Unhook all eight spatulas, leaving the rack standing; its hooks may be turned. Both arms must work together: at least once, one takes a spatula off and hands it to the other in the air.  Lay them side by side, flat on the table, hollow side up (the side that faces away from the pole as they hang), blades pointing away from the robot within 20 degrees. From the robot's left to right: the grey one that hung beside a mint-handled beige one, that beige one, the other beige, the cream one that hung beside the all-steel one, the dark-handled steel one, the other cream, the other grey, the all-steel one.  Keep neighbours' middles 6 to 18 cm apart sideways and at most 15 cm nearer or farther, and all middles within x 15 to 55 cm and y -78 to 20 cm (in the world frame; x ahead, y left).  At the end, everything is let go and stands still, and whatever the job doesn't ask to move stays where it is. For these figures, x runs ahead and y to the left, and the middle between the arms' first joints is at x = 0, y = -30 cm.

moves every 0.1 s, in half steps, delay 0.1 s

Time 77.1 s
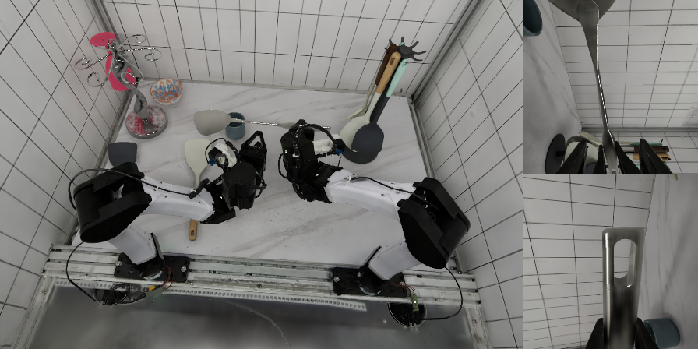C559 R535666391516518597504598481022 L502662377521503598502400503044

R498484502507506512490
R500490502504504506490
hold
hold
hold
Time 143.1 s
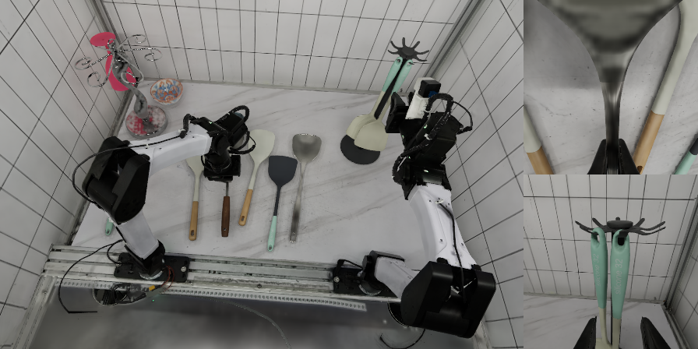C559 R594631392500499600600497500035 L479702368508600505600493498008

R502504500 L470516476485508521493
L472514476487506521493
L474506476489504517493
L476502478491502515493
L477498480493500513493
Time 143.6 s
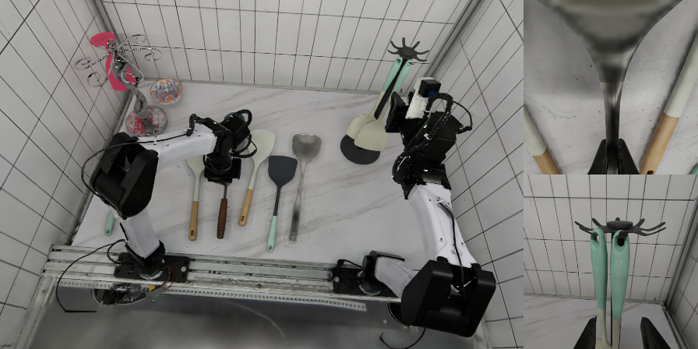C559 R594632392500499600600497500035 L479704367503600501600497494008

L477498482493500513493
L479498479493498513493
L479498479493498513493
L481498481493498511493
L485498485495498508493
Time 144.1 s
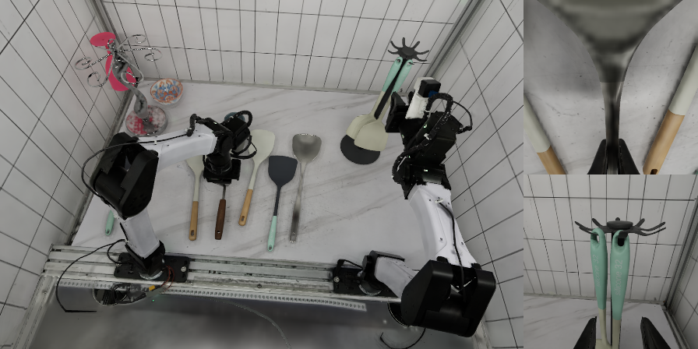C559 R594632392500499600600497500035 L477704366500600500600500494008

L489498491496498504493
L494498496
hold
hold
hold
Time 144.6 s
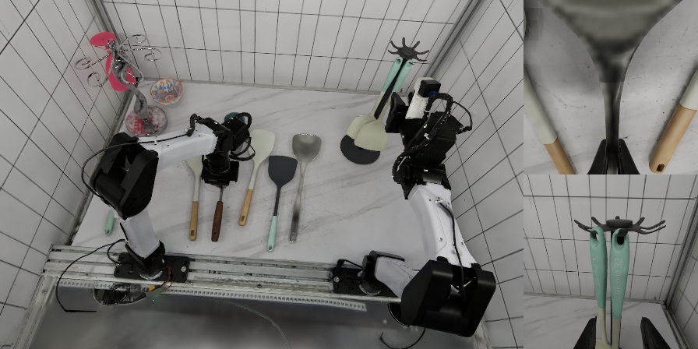C559 R594632392501499600600497499035 L476704365497600498600503494008

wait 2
R499498514500508502500 L502516502
R500498526500518502500 L502534502
R501496540500526502500 L502548502
R503494546500532502500 L498560496
R515490547504530502500 L498558494
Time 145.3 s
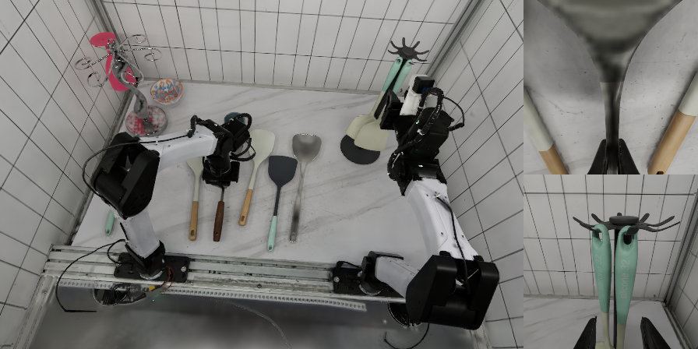C559 R592633397507502600600498493035 L476708365498600499600502494008

R523486547506522500500 L498550496
R525484538508516499500 L500534500
R516482531508510499500 L500524498
R511480517508506499500 L498520496498500502515
R509480511508504499500 L496518494496500502515
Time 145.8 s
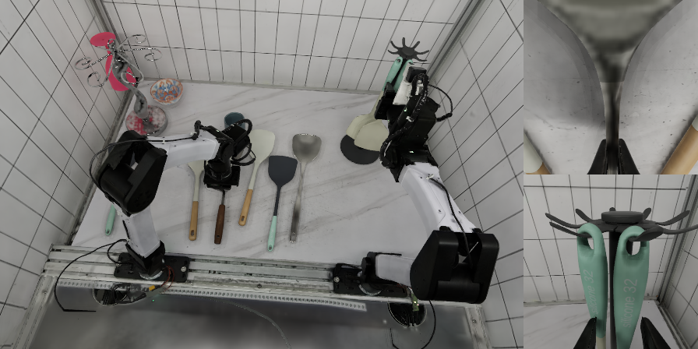C559 R593634403514503599599498486035 L477712366499600499600501494009

R507484508506504500500 L493518492496500502512
R507484508506504500500 L493518490
R507484508506504500500 L493518488
R507484508506504500500 L493514488
R506484506506504500465 L495508492
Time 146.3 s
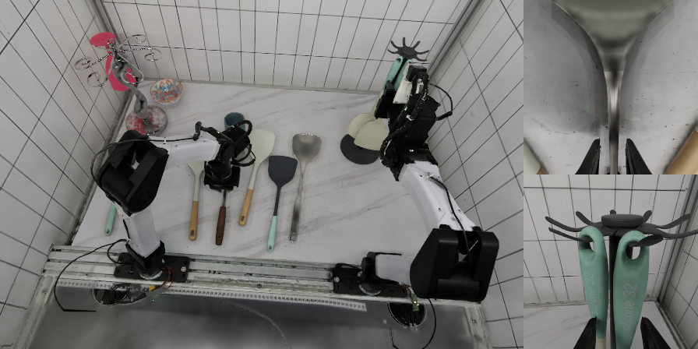C559 R593633404514502599599498486035 L476713365498600499600502494022

R506486502506504500465 L498502496
R504490500504502500484
R500494500504500500484
R500494500504500500484
R500496500 L502494500
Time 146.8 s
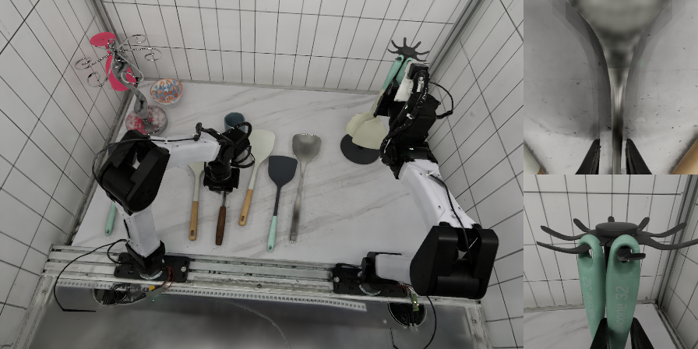C559 R594632404516500599599498484016 L476714365497600498600502494022

L502490500
R498500498500490500490 L502482500
R496500498498480498490 L502474500
R494502498498470498490 L502462500
R490502499498464498490 L504450504
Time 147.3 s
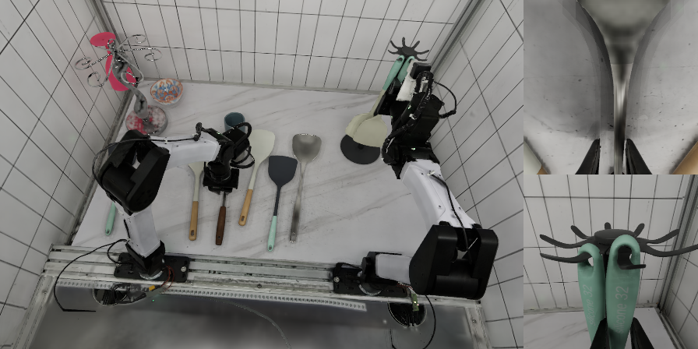C559 R595631404511499599599499489016 L475713364496600496600504494022

R485500493488470501490 L506436506509494489500
R481496487478478501490 L508424505515488483500
R478494475470486500490 L512412505522480472500
R482494465466490500490 L514412503524476468500
R486492465476492498490 L510438499516480475500
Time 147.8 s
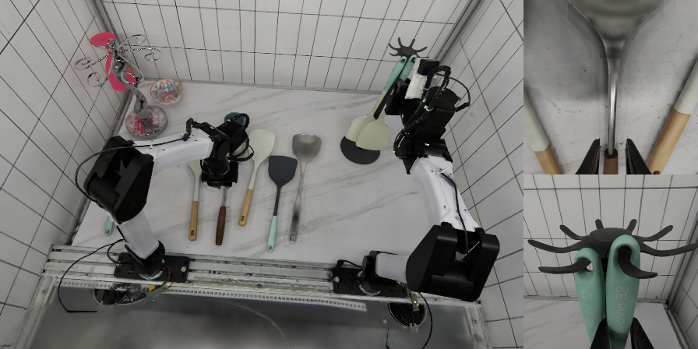C559 R596631403502511599600500498016 L477702365506600506600494500022

R485488461482492497490 L512450503516478475523
R485484459486492497490 L515456507516478475523
R485482459488492497490 L515456507516478475513
R483482459494492496490 L515460509515484479500
R483480461498492496490 L515470511511490485500
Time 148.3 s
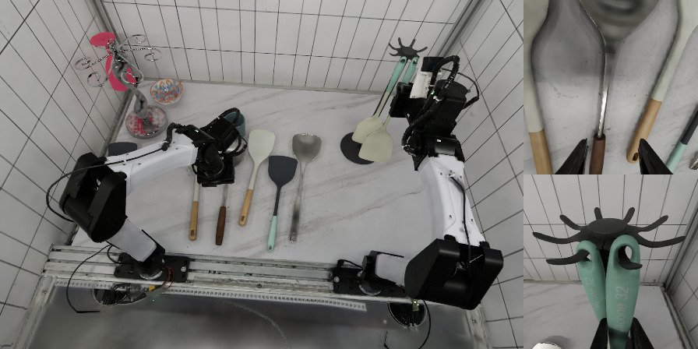C559 R596631399503521598600501497016 L477695364516598514598483510045

R483480463500492496490 L511482507507494489500
R484480467502492496490 L508486505505496492500
R486482469502492496490 L506486506505498492500
R486484469502492496490 L508484505506498494500
R486488473502492496490 L506484506506498494500
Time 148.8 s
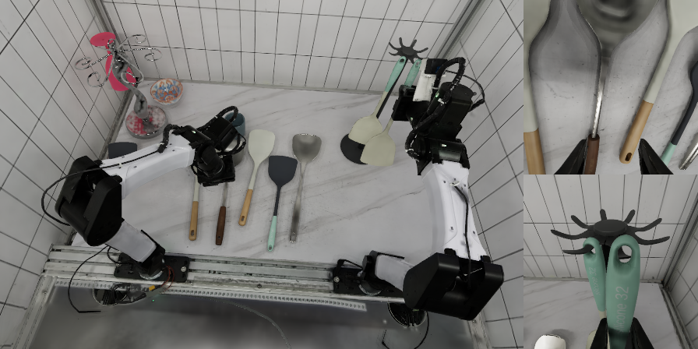C559 R596628394503521598600500497016 L478694365518597516597480512045

R487492479500492496490 L504488504
R487500485498492498490 L502492504
R487508489496492498490 L502496502
R487508491496492498490
R487508491496492498490
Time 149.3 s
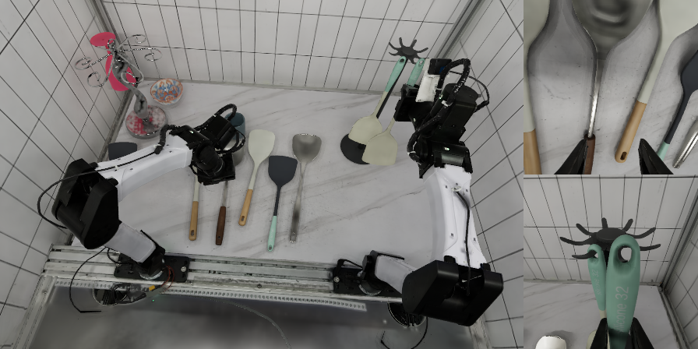C559 R596626393502519598600500498016 L478693365520596518597478513045

R489508491496494498490
R491506493
R496506494
R498506498
R500506500
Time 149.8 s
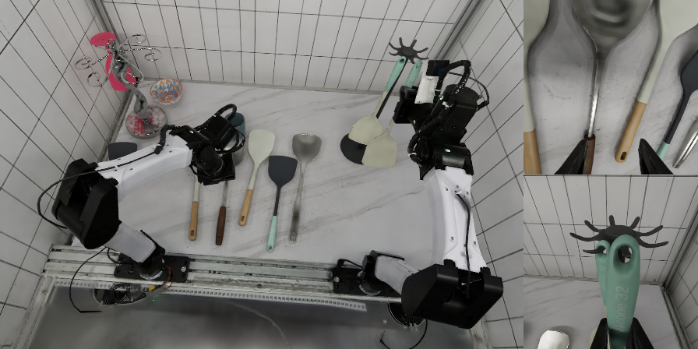C559 R594626392499520598600499501016 L478693365520596518597478513045

R500504502
hold
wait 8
R498502474507502508490 L508484501507492489500
R496502446511504515490 L514470503517484479500
R487500427518508529490 L520458505524476470500
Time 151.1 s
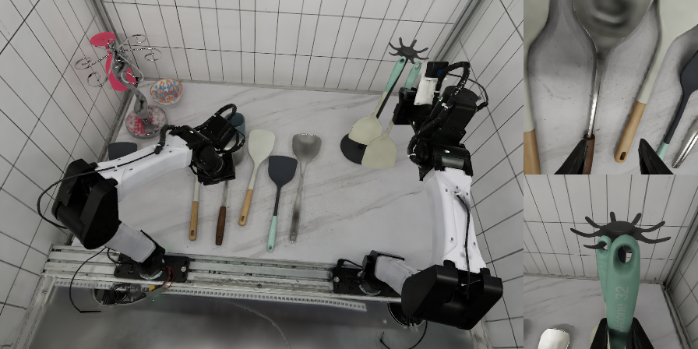C559 R594630389499521598600501501016 L479691366522595521596475515045

R483484423527512538490 L522456503526472466500
R474480448529514546490 L524464504526470466500
R470486470527516550490 L525470510526468466500
R470492496524520555490 L525470514526466464500
R475494510520526557490 L527466518528464464500
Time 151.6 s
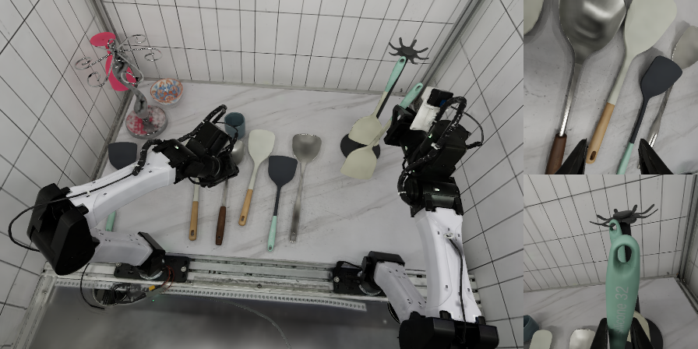C559 R586631378500509600597524498016 L483683364536584540585453523045

R477492522520530559490 L528462522530464462500
R480488529522534559490 L526462524532464462500
R478496536520534561490 L524462528531462460500
R476504536518534561490 L524460530531462460500
R472510532518530563490 L526456532531462458500
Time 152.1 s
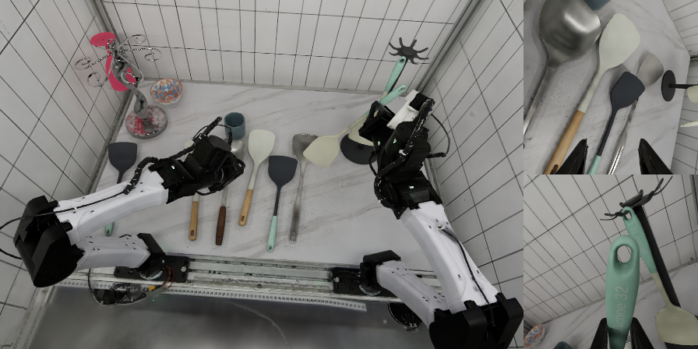C559 R575634384508505600585553490016 L488678365543568559569433528045

R468514524520528563490 L526454534533460458500
R463512520522524565490 L524452534533460458500
R457518519520522565490 L522452535535460458500
R453524515520518565490 L520456537533460458500
R451528513520516565490 L519462537533460458500
